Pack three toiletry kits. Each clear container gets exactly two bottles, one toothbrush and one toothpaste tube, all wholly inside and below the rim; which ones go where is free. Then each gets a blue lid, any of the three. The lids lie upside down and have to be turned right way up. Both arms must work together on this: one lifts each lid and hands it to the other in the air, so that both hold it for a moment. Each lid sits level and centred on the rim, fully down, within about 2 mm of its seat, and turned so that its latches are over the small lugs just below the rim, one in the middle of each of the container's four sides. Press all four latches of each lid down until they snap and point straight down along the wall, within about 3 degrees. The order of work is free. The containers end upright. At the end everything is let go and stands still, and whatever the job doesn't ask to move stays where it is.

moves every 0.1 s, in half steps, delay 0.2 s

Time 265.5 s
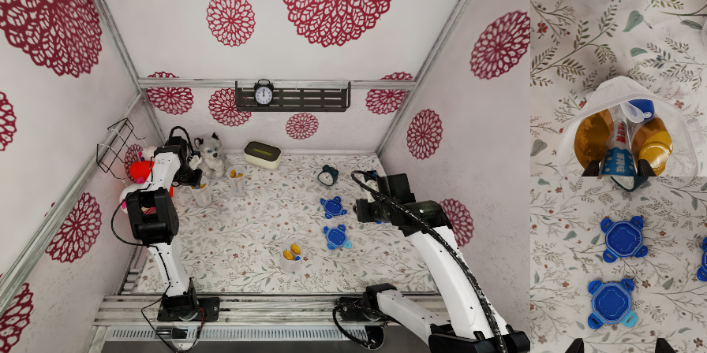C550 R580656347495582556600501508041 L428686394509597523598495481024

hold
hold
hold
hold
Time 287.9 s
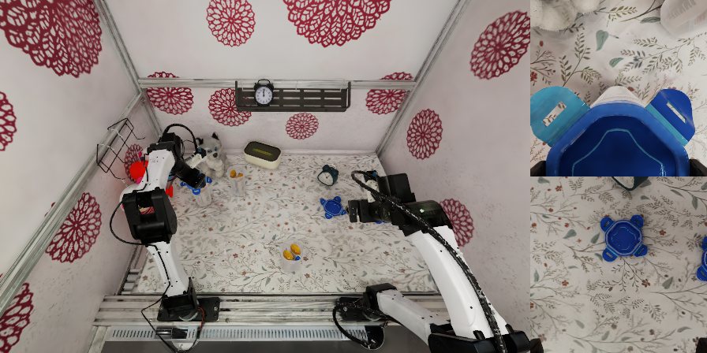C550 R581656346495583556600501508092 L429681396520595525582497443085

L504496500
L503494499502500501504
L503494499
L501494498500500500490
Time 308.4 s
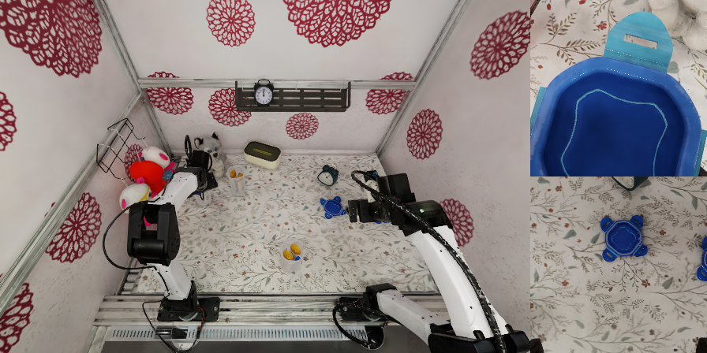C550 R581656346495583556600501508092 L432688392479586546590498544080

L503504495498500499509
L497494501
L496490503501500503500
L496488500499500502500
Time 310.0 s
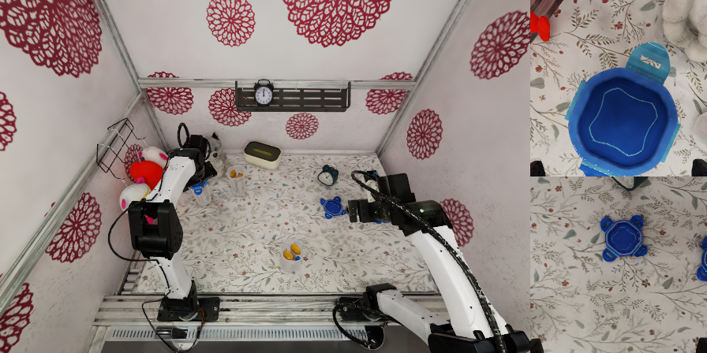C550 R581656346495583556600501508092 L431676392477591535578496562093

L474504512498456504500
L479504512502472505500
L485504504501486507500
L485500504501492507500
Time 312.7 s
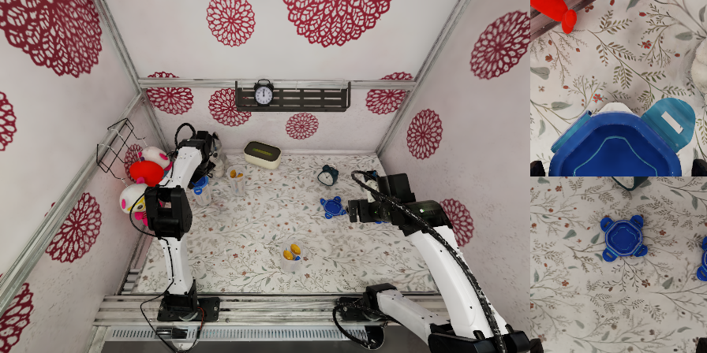C550 R581656346495583556600501508092 L427682398467591524555498584093

L506506501
L504500502
hold
hold
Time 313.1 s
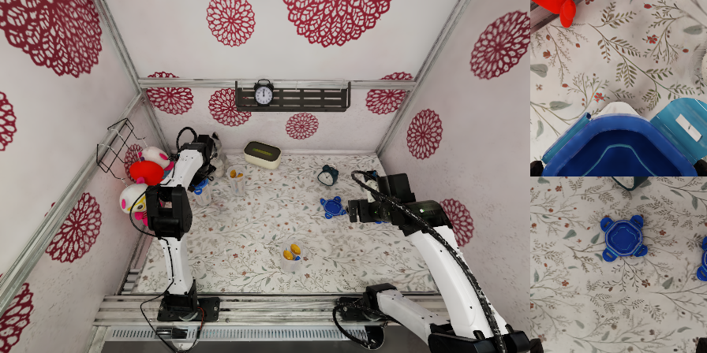C550 R581656346495583556600501508092 L427685398467592523555499584093

L504500500
L504500500
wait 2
L503496499
L502494501
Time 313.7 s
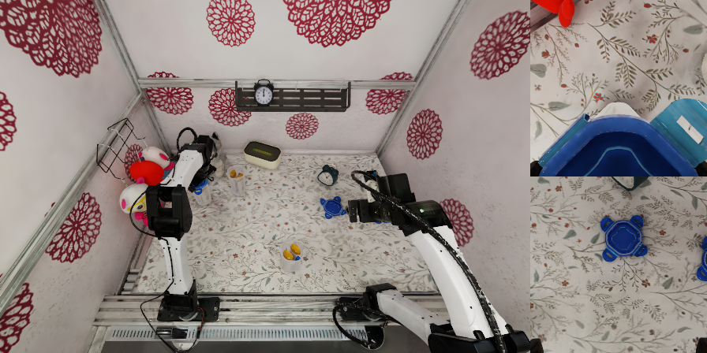C550 R581656346495583556600501508092 L427686398467592523555499584093

L502492501
L503492499
L500492500
L500494500
L500494500
L500494500
L500496500
L500498500
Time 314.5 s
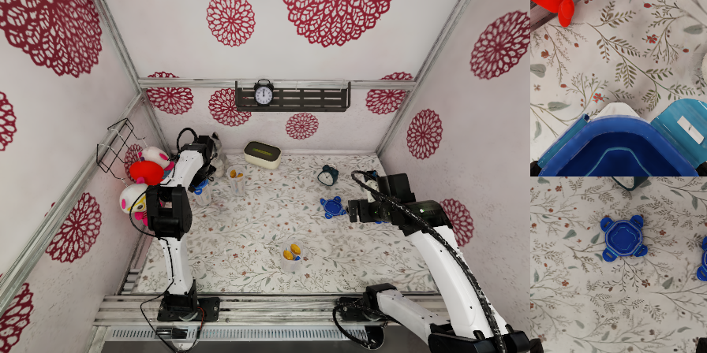C550 R581656346495583556600501508092 L427686398467591523555499584093

hold
L500500500500500500487
L500500500500500500487
L500500500500500500492
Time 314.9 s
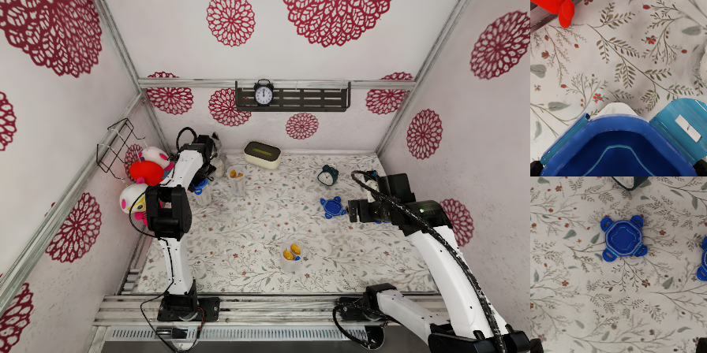C550 R581656346495583556600501508092 L427686398467591524555498584090

L500500500500500500494
L500500500500500500494
L500500500500500500494
L500500500500500500504
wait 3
L501498498
L502498496
L502492496
L502488496498502499500
L502480501498508499500
L501474507500514500500
L504470515503528499500
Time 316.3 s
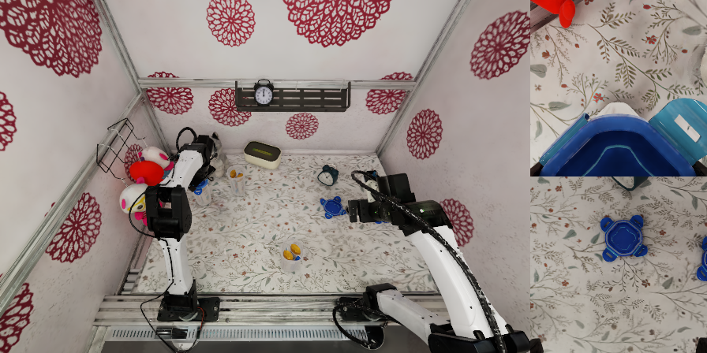C550 R581656346495583556600501508092 L427686397467591523555499583085

L507468523507540499500
L509468524510554498500
L509470524510562498500
L506476520508566497500
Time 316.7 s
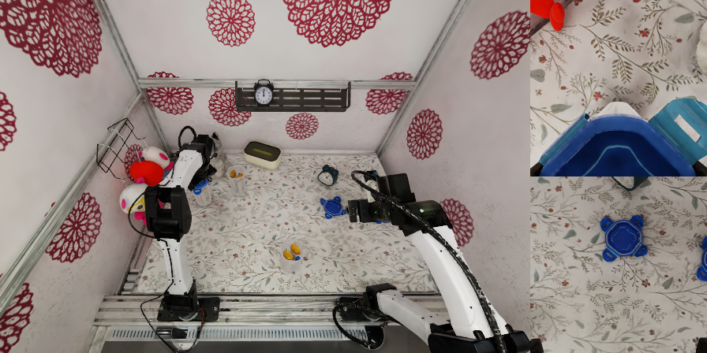C550 R581656346495583556600501508092 L429685398470592525566501575085

L505480522508568497500
L509484519510570498500
L510484520510570498500
L510480520512568497500
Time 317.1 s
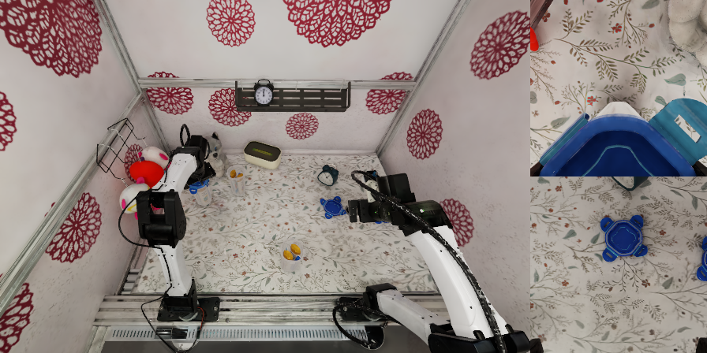C550 R581656346495583556600501508092 L429683397478592531583501556085

L509478524512564497500
L506480525512552497500
L504482524514542498500
L505488522515526496500
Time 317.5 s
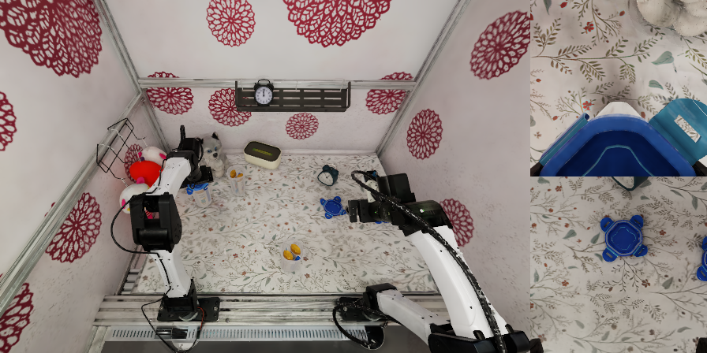C550 R581656346495583556600501508092 L429684396491593535597500525085

L501490521513516495500
L501490522513508495500
L501494522513504495500
L500496520511502494500
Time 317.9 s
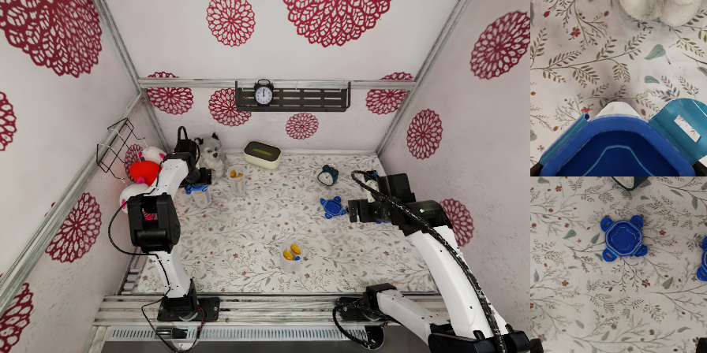C550 R581656346495583556600501508092 L429685396495593536599500513085

L500498518509502495500
L501500516509502495500
L502500514507502494500
L500500513507502494500
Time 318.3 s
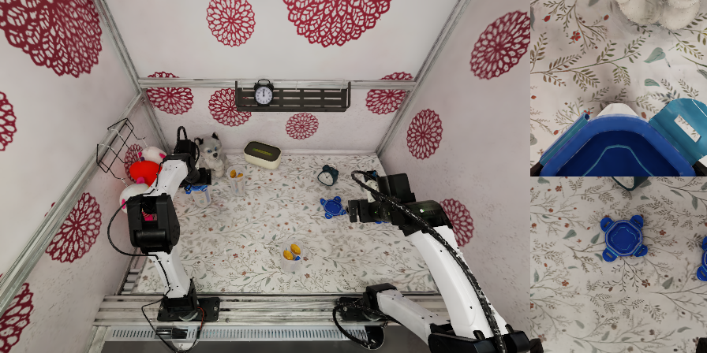C550 R581656346495583556600501508092 L429685397495592538599500512085

L500500513506502496500
L502500514506502496500
L502500514506502496500
L502500514506502496500
L500500513504500495500
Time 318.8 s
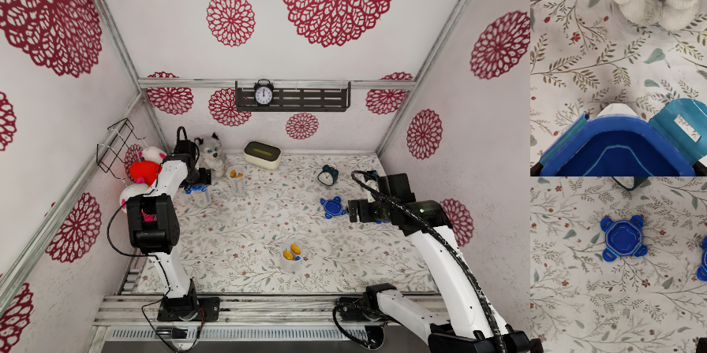C550 R581656346495583556600501508092 L429686397495592538599500512085

L501500512
L501500507
L501500507
L499502506
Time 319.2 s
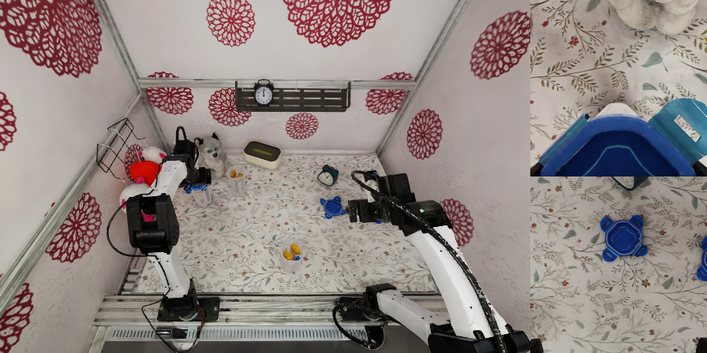C550 R581656346495583556600501508092 L429685398497592540599498512085

L500502504
L498502504
hold
hold
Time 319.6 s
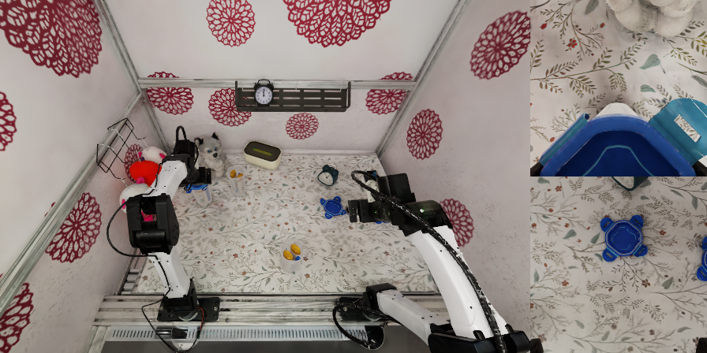C550 R581656346495583556600501508092 L429685398497591541599498512085

hold
hold
L499500502500500500514
L499500502500500500508
L500500500500500500506
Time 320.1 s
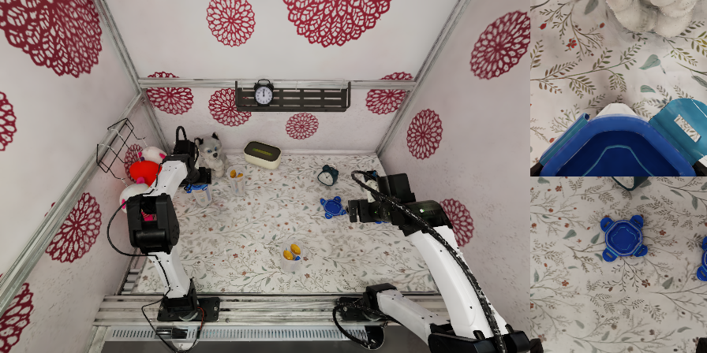C550 R581656346495583556600501508092 L429686398497591541599498512086

L500504496
L502508492
L502508492
L502508492
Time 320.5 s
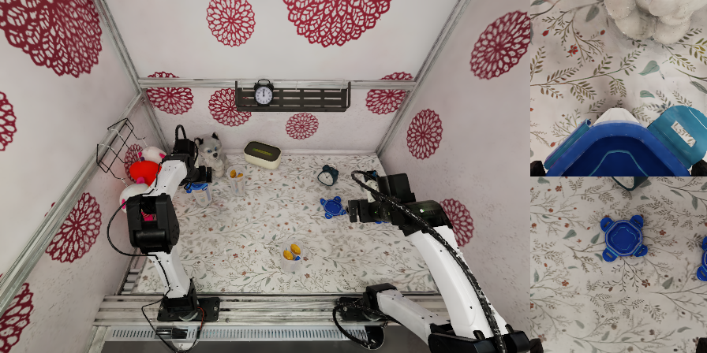C550 R581656346495583556600501508092 L429685400497591542599498512092

L502508492
L501506489
L501506487494500499500
L502498486491500500500
L501488485491500500500
L501470489494498499500
L499456493
L498452495500486500500
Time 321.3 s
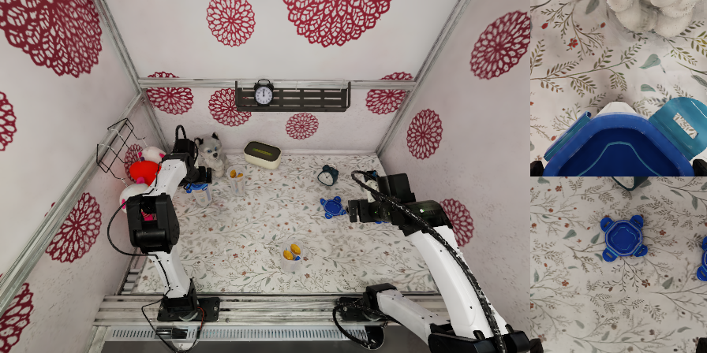C550 R581656346495583556600501508092 L429684398497592540599498512092

L496454494502476501500
L498466486505456503500
L496472480509440504500
L505476471513430506500
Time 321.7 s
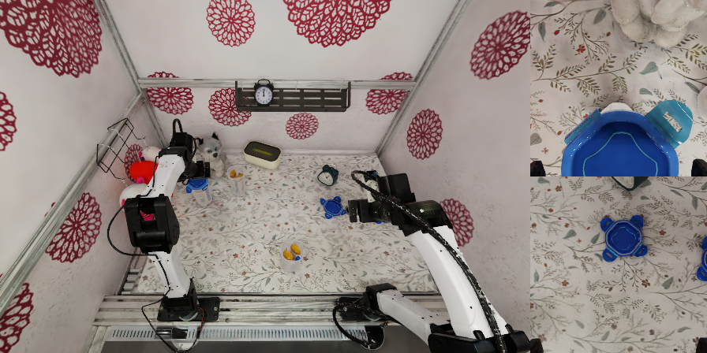C550 R581656346495583556600501508092 L428677399495591541598497519092

L506476463516424508500
L506480463516434508500
L504482469516446508500
L501492474511464505500
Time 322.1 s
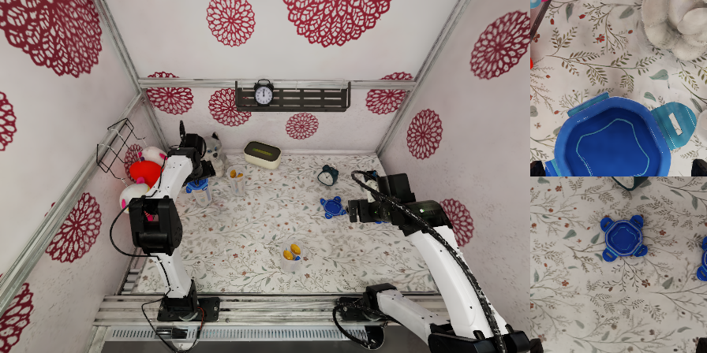C550 R581656346495583556600501508092 L431677396482590540589498546092

L499496479509480504500
L498494486506490505500
L499490488506496505500
L499482493506498505500
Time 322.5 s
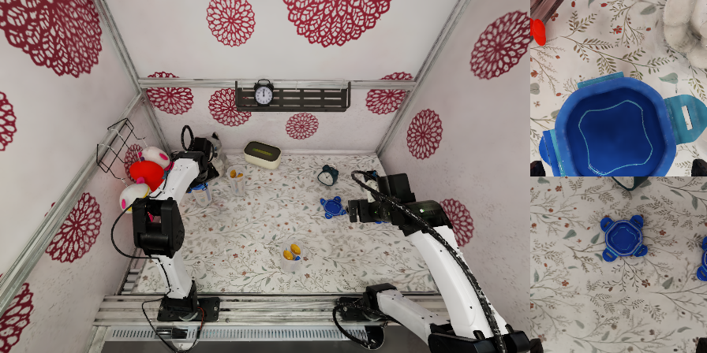C550 R581656346495583556600501508092 L432680393474589537580498560092

L499480493506498505500
L498478495507498503500
L498478495507498503500
L498478495506500505500
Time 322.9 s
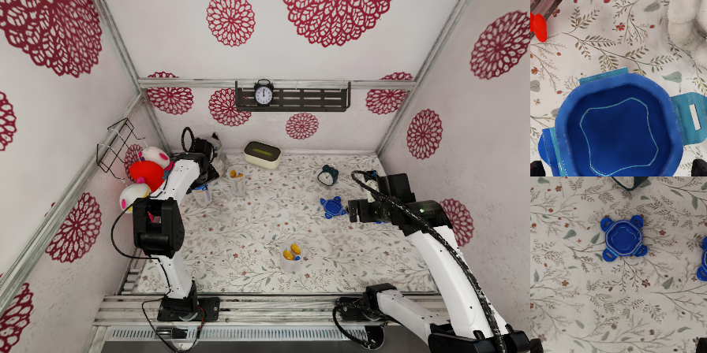C550 R581656346495583556600501508092 L432681393474589537580498561092

L499478493506500505500
L498480495506500505500
L499486497
L498494499
hold
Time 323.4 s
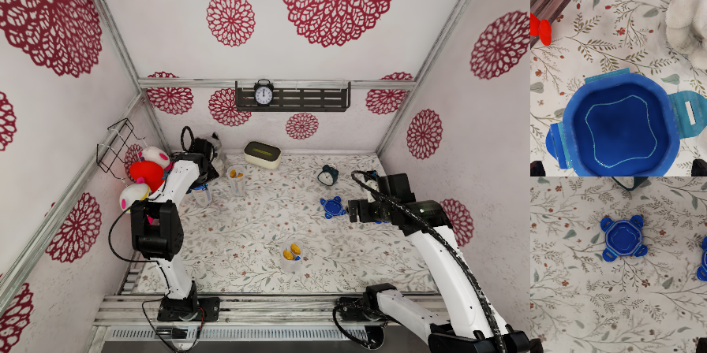C550 R581656346495583556600501508092 L432678392472588539580498561092

L501504498
hold
hold
hold
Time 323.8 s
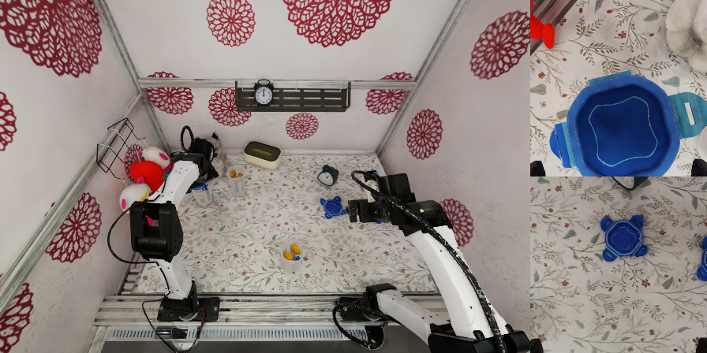C550 R581656346495583556600501508092 L432678392471587540579498561092

hold
L501502503
L501504503
L502508505501500498500
L504512506
L504520506503500499500
L504528506
L503534504
L502532505
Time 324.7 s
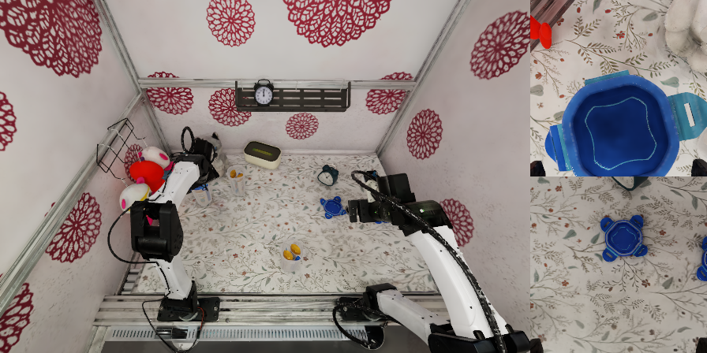C550 R581656346495583556600501508092 L432679392472587540580498561092

L502530505
L500528504
L501522503501500498500
L501518503
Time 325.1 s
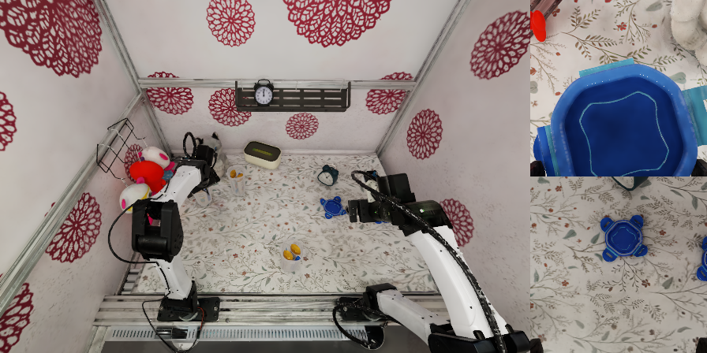C550 R581656346495583556600501508092 L432685392472587540580498560092

L501510503
L501508503
L501506503
L501504503
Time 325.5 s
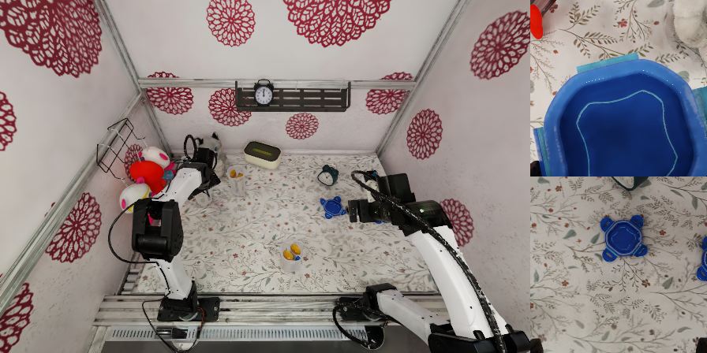C550 R581656346495583556600501508092 L432687391471587540580498560092

L501504503
L501504503
L501504503
hold
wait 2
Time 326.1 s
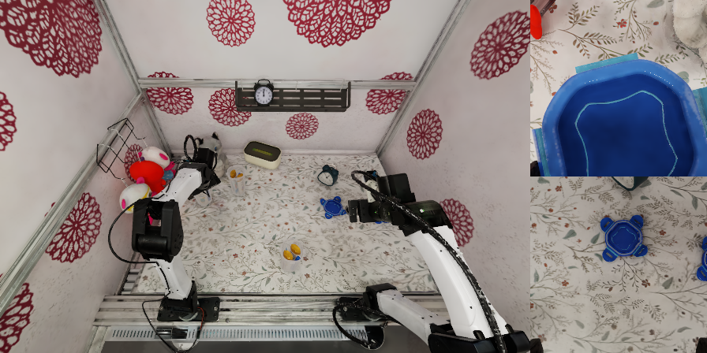C550 R581656346495583556600501508092 L432687392472587541580498560092

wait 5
L500502500497500501495
L500502500497500501495
L500502500497500501490
L498502499498500499490
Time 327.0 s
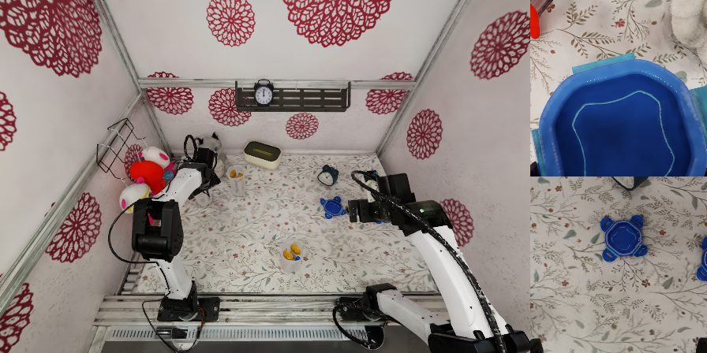C550 R581656346495583556600501508092 L432687392472587541580497560090

L498504499500500500490
L500506500500500500490
L501508498497500501495
L500508496497500501490
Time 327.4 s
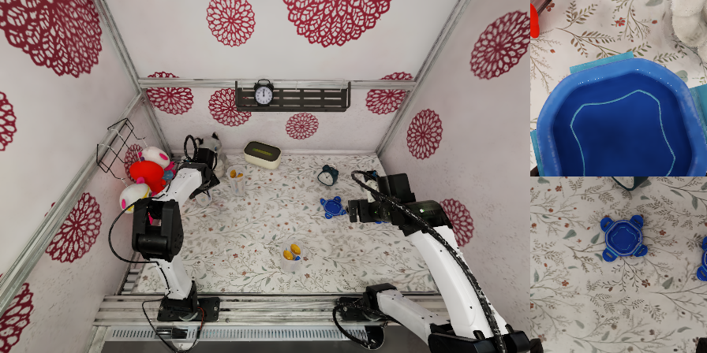C550 R581656346495583556600501508092 L432688392472587541580497560082

L498508495497500501495
L498508495497500501495
L498508495497500501495
L498508495497500501505
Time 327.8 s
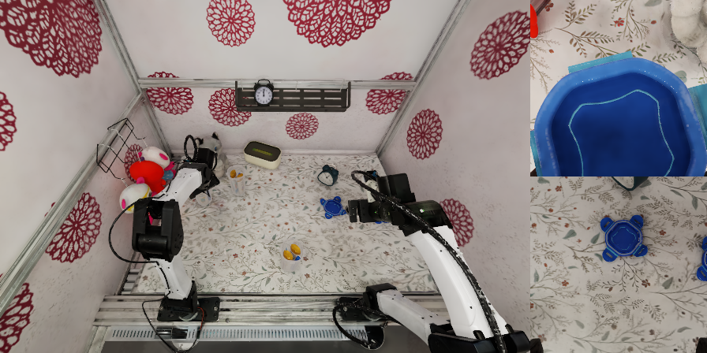C550 R581656346495583556600501508092 L433688392473587541580497560080

L498508495
L500508496
L500508496
L500508496
L498508495
L498508495
L498508495497500501514
L498508495497500501513
L500504496497500501509
L501490503
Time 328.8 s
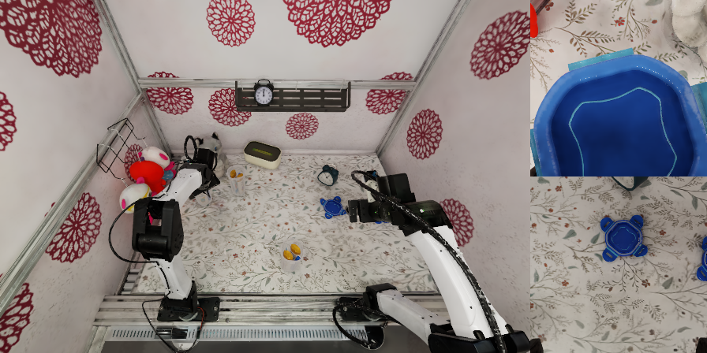C550 R581656346495583556600501508092 L432689391472587540580498560088

L499482502
L497480501502500501500
L498470499500500500500
L499458497499500502500
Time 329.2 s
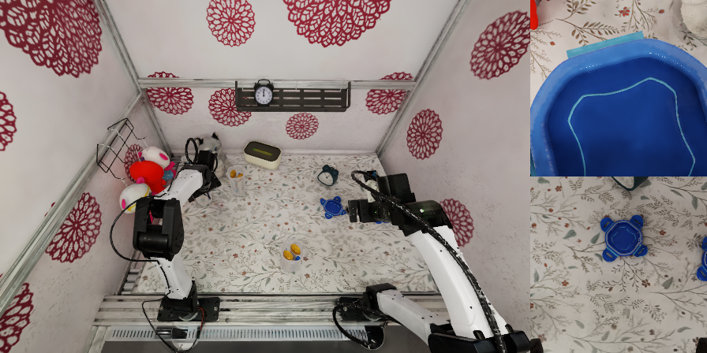C550 R581656346495583556600501508092 L432691390472588538580499560093

L500440500
L498430499502498501500
L495428496502492501500
L494426493502486501500
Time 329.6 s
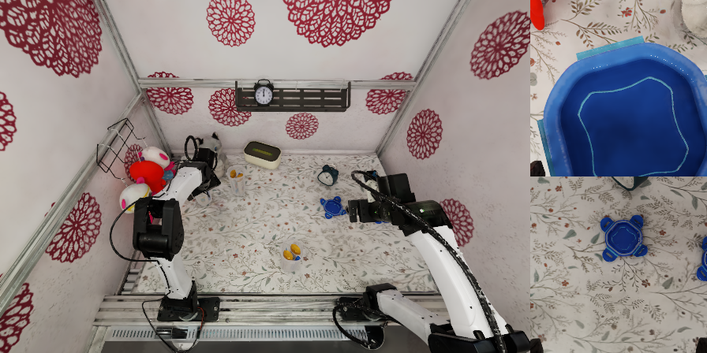C550 R581656346495583556600501508092 L432687390472589536580501560093

L492438489502468501500
L491450487501452503500
L497470492500436504500
L502484496497426505500
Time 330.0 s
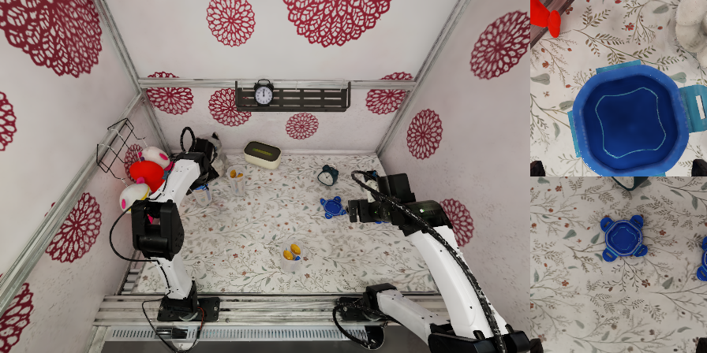C550 R581656346495583556600501508092 L432677390470589535575499567093

L505496504500432504500
L505498509504442506500
L500504504504462506500
L499504506505476504500
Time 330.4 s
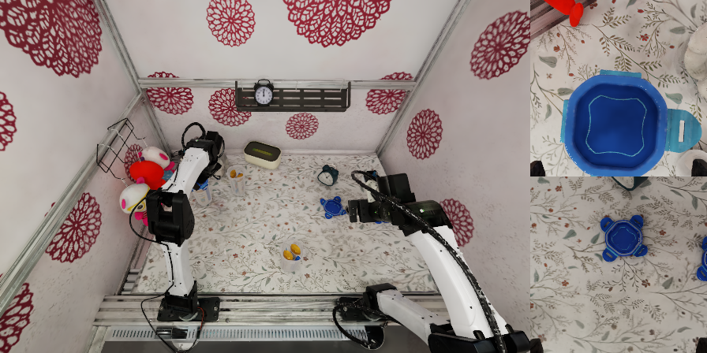C550 R581656346495583556600501508092 L434676394461588526552498586093

L497504501502488505500
L496500500500494504500
L496494498
L498492499
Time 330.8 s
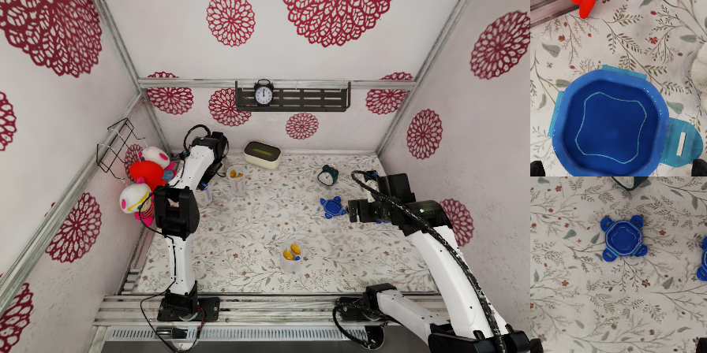C550 R581656346495583556600501508092 L435679395458588521541497591093

L496492498
L496492498
L496492498
L498490499
L498492499
L497494501
hold
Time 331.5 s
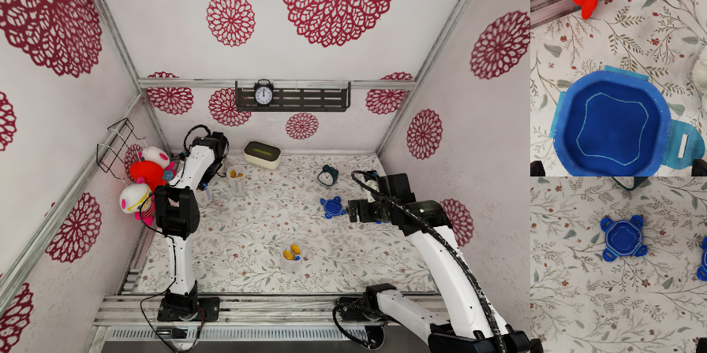C550 R581656346495583556600501508092 L435678395457588521540498592093

hold
hold
hold
L501502503
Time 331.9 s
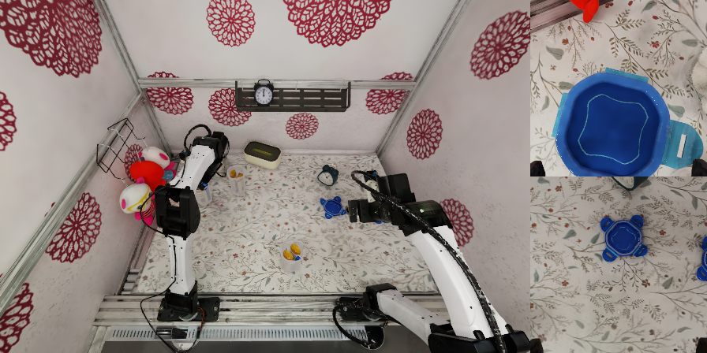C550 R581656346495583556600501508092 L434678395456587521540498592093

L501502503503500499500
L502506505
L502512505
L502522505504500500500
L502530505
L503536504
L503530508
L503530504
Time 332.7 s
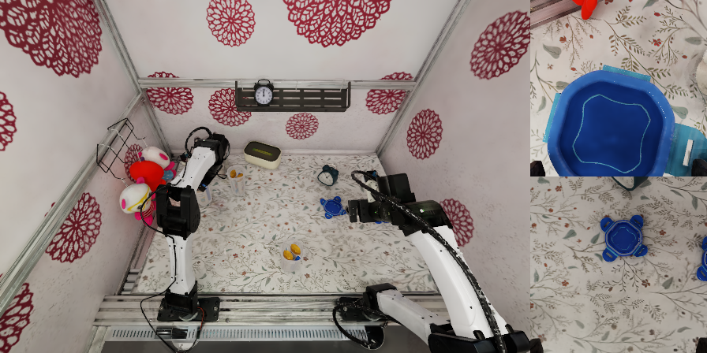C550 R581656346495583556600501508092 L434681396456587521540499592093

L503528499503502499500
L502522496501502498500
L502512496
L504502497
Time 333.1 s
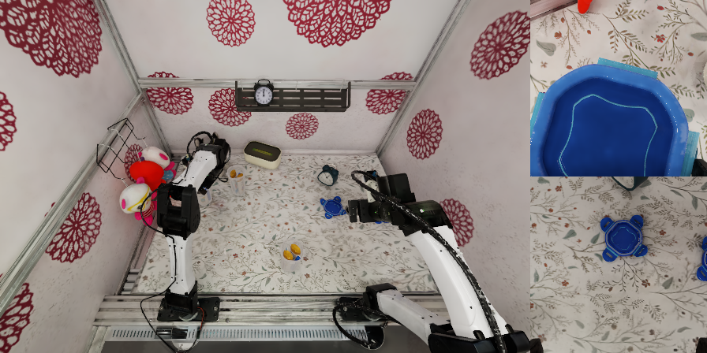C550 R581656346495583556600501508092 L434687396455587520540499592093

hold
L502496496
L502496496
L502494496
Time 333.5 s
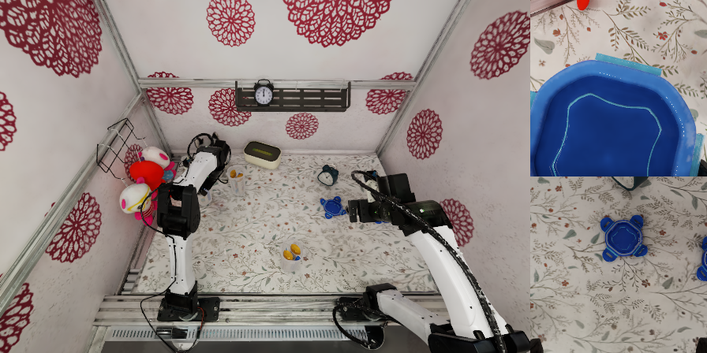C550 R581656346495583556600501508092 L434688395455587520540499592093

L503490499
L503486499
L503488499
L503490499
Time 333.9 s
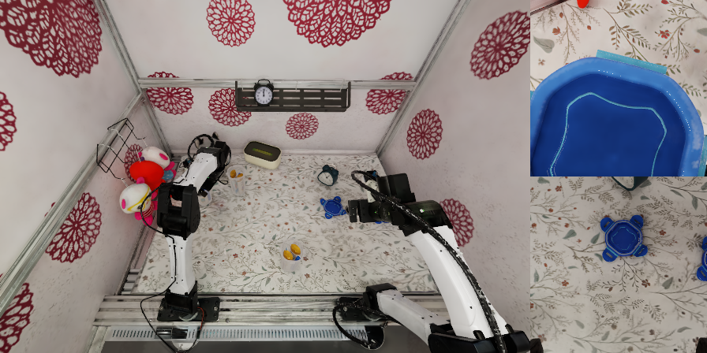C550 R581656346495583556600501508092 L434689395455587520540499592093

L502496501
hold
L502504501
L502504501
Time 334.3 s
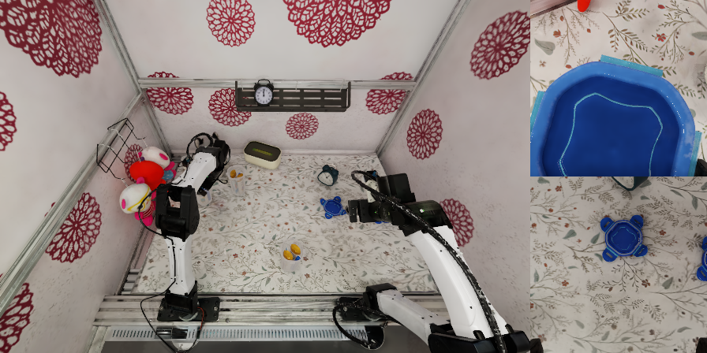C550 R581656346495583556600501508092 L434687395456587522540498592093

hold
hold
L500502500498500499495
L499502502498500499495
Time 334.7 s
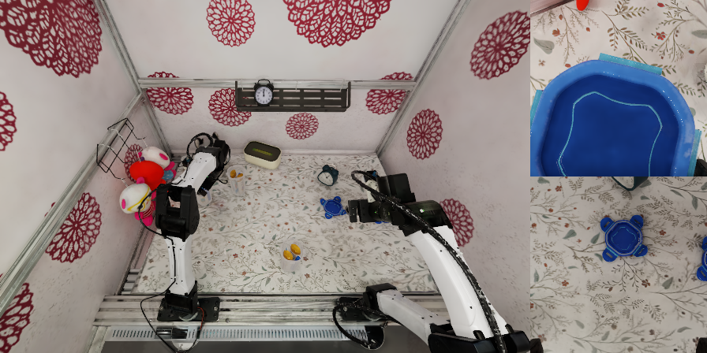C550 R581656346495583556600501508092 L435687395456587522541498591093

L499504502500500500490
L499504502500498500490
L499506502500498500490
L500508500500498500490
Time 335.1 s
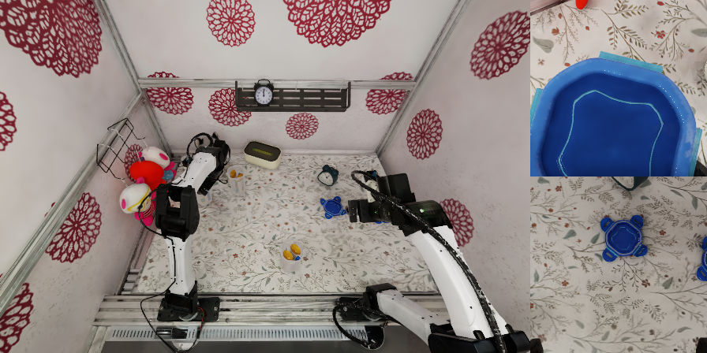C550 R581656346495583556600501508092 L435688395456587522541498591084

L498510499499498502495
L499510497499498502495
L499510497499498502490
L499510497497498501495
